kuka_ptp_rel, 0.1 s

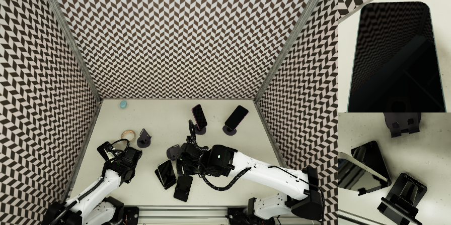R joints 67 83 79 -64 13 54, 161 -18 209, 34 25 -91, 22 -96 -18, 93. L joints -24 58 26 -33 -48 -57, 231 339 99, 54 57 -62, 70 -71 -3, 71. Camera -112 63 905, 63 0 -78, 0 -100 0

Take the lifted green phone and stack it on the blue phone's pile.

R: PTP_REL {A1 2.88, A2 0.45, A3 -1.94, A4 3.14, A5 3.12, A6 -1.15}
R: GRIP(94.0)
L: PTP_REL {A1 0.61, A2 0.53, A3 -0.57, A4 1.31, A5 0.28, A6 0.17}
L: GRIP(56.5)
